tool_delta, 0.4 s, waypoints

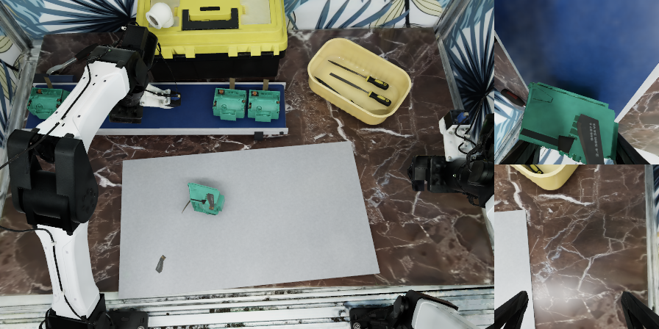R 377 722 292, 0 90 44, 100 -1 0, 92. L -284 776 483, -38 88 27, 1 30 -95, 70. Camera 871, 0 92 39, 100 0 0

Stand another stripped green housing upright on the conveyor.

R500500500500500500501 L494498508501492501487
